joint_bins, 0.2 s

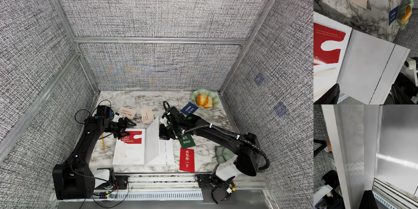R joints 49 88 72 -43 -26 55, 193 29 174, -2 64 -77, 2 -77 -64, 0. L joints 2 70 56 -58 48 -33, 241 187 184, 23 -74 -63, 33 -55 76, 75. Camera -141 52 868, 64 -2 -77, -2 -100 2

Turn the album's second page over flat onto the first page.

128 128 128 128 128 128 0 126 128 129 133 129 123 205
